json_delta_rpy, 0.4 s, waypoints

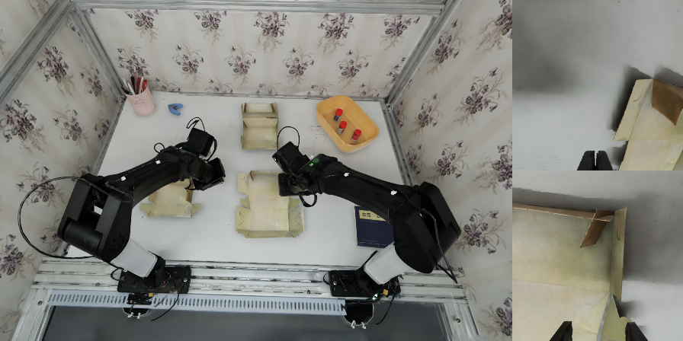R 271 -92 77, 33 9 -94, 9 -99 -6, 35. L 301 132 65, 25 -36 -90, 28 -86 43, 0. Camera -118 15 832, 51 0 -86, 2 -100 1

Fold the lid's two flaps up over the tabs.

{"right": {"position": {"x": 16.0, "y": -7.9, "z": -5.4}, "rotation": {"roll": -3.6, "pitch": -3.8, "yaw": -2.8}, "grip": 0.41}, "left": {"position": {"x": 1.7, "y": -16.1, "z": -4.5}, "rotation": {"roll": -3.3, "pitch": -3.3, "yaw": -7.8}}}
